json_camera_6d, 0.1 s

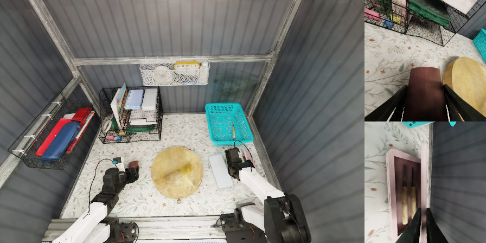R 372 256 841, 71 14 69, 65 -52 -56, 8. L -283 266 859, 14 -27 95, 93 -28 -22, 66. Camera 899, -3 -65 -76
{"right": {"position": [0.372, 0.256, 0.841], "rotation": [-0.276, -0.845, 0.458, 0.647, -0.516, -0.562], "gripper": 0.008}, "left": {"position": [-0.283, 0.266, 0.859], "rotation": [-0.328, -0.921, -0.211, 0.934, -0.282, -0.219], "gripper": 0.066}}

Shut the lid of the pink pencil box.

{"right": {"position": [0.370, 0.267, 0.842], "rotation": [-0.280, -0.812, 0.512, 0.418, -0.584, -0.696], "gripper": 0.002}, "left": {"position": [-0.283, 0.266, 0.859], "rotation": [-0.327, -0.922, -0.209, 0.934, -0.282, -0.218], "gripper": 0.050}}
